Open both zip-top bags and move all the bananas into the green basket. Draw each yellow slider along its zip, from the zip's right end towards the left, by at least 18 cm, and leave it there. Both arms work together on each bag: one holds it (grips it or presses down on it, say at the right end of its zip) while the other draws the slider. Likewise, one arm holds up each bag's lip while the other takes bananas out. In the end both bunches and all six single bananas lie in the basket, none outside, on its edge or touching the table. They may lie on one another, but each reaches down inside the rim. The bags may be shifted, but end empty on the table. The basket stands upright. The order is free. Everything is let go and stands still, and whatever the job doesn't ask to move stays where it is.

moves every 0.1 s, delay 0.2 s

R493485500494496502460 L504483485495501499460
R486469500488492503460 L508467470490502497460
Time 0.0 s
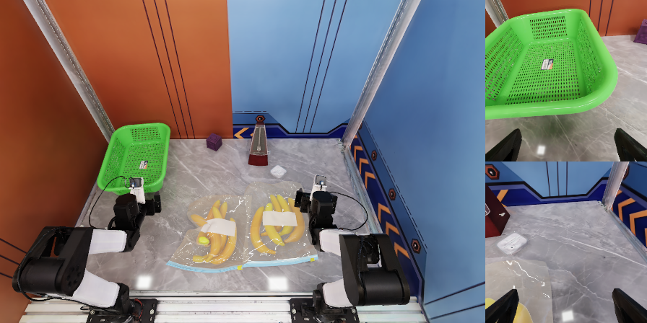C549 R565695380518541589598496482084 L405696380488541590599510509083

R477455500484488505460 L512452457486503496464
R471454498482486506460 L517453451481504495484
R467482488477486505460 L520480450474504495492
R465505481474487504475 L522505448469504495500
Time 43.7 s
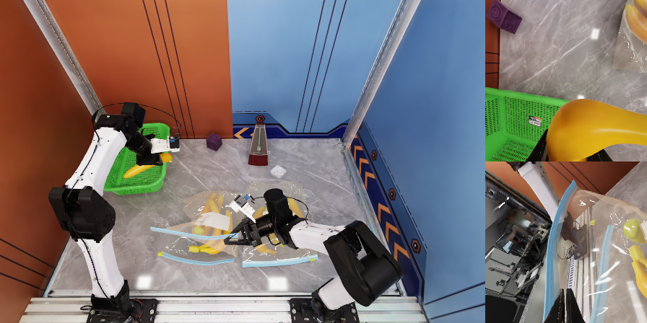C549 R484676322407512465487577563003 L421669398521593530521525406033

R498503501 L483523518502499492490
R498504501501501498498 L479526520502498492490
R498503501 L483525515501498493490
R498503501 L483531515500498494490
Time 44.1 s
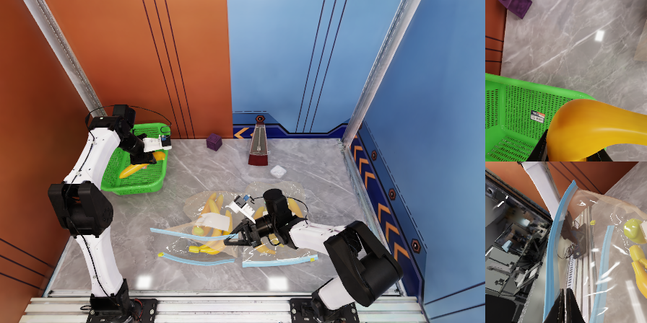C549 R484677322407513465487576563003 L414672403522592533526527407033

R499503501 L484535514501499494490
R499502501 L481539517502498494490
R499502502 L484533513501499494490
R499501501 L485535514502499495490
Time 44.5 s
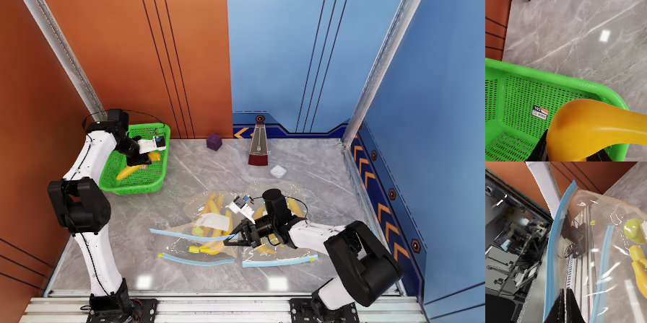C549 R484677322407514465487576564003 L407680407521592535531527409033

L487537513503500495490
L486543513503501495490
L489536510502501495490
L490539510502503495490
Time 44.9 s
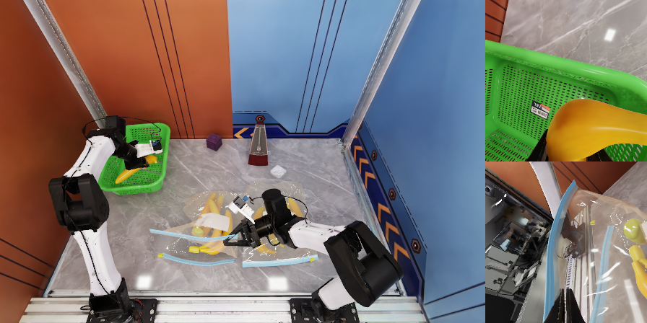C549 R484677322407514465487576564003 L401690411519591537535529411033

L493540510503504496490
L496534507502504495490
L497534504501505495490
L499531503501506495490
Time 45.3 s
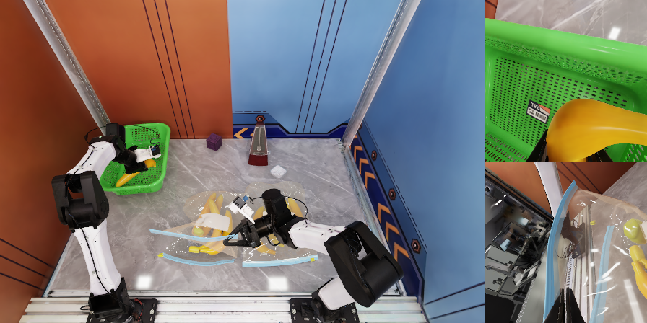C549 R484677322407514465487576564003 L397699414518591538535530412033

L501524501501506495490
L503519499501505495490
L504514497500504494516
L504512496500503494516
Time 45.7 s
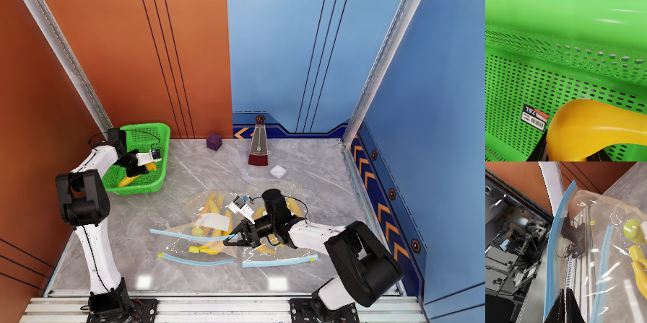C549 R484677322407514465488576564003 L395705415518590539533532411033

L504510496500503494514
L504511495499503494500
L503508496499503495500
L503506498499502496500
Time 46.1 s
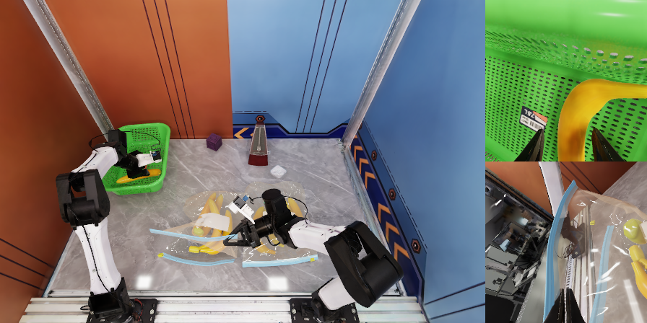C549 R484677322407514465488576564003 L396706415521589539533532411048

L501496496499501498500
L499486494
L496473493
L494461493
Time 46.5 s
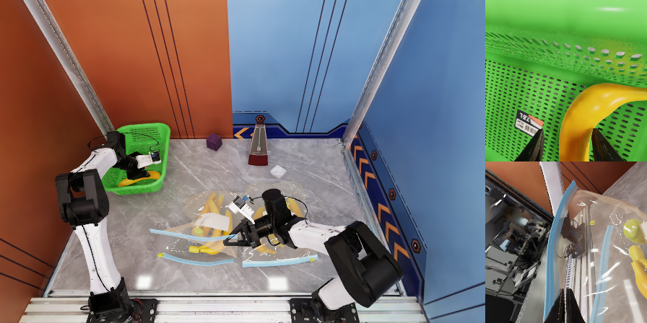C549 R484677322407514465488576564003 L396707414524589539532530410048

L493445496501500500500
L494435496
L497444495
L499446489
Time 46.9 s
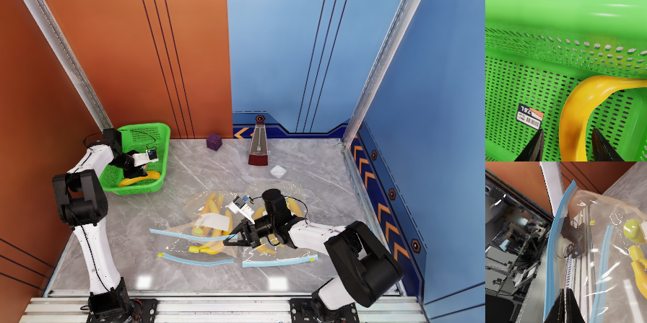C549 R484677322407514465488576564003 L394699414525589537533528410048

L500446486
L499441487
L498449489
L499455487
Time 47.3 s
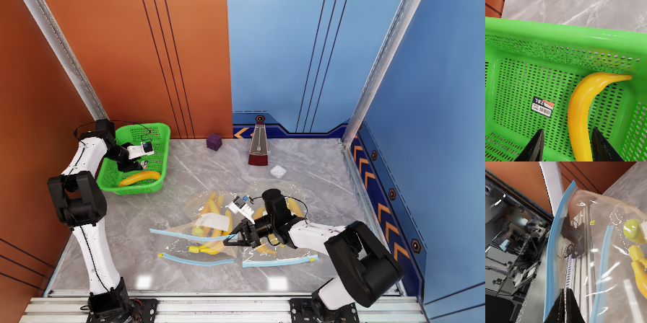C549 R484677322407514465488576564003 L393689413525590536532528409048

L500459486
L500459487
L499459489503500502500
L499463489503500502500
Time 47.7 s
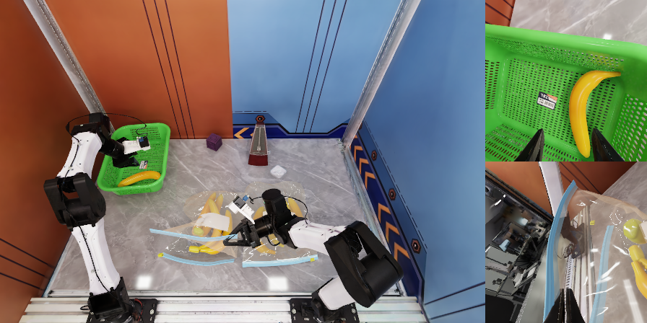C549 R484677322407514465488576564003 L393682411526590536532527409048

L499464490503499502500
L499465491503499502500
L499465491504499502500
L499466492504499502500
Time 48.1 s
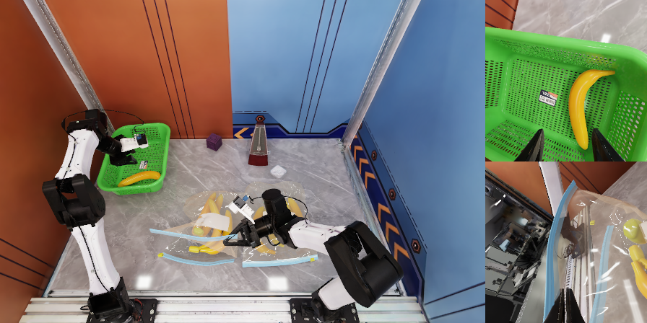C549 R484677322407514465488576564003 L393678409526590535532526409048

L499469492503499502500
L499470493504499502500
L499474494504499502500
L499478494503499502500
